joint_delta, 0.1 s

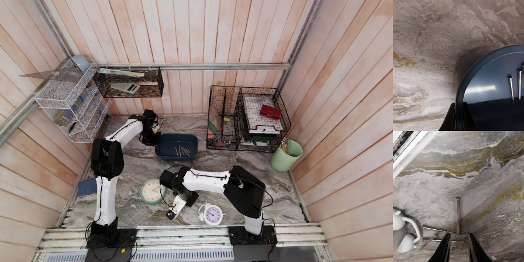R joints 63 106 70 -56 1 -80, 143 -19 38, 0 -3 -100, 60 80 -3, 20. L joints -14 131 111 -60 9 -12, 460 161 55, 12 -19 -98, -7 -98 18, 5. Camera -119 -63 882, 63 -1 -77, -2 -100 -1

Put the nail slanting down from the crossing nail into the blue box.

R506493486515498501501 L498503498498493492495
